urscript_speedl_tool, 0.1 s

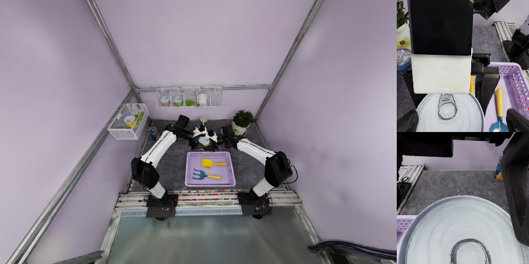R 37 657 428, -94 35 -1, 0 1 100, 74. L 25 603 416, 85 53 -1, 1 -3 -100, 88. Camera 877, -1 77 63, 100 1 0

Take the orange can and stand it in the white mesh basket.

speedl(in_tool([0.009, -0.018, 0.009, 0.10, 0.05, -0.02]), a=5) # right
rq_move(82) # right
speedl(in_tool([-0.010, -0.040, -0.028, 0.14, -0.04, 0.05]), a=5) # left
rq_move(0) # left
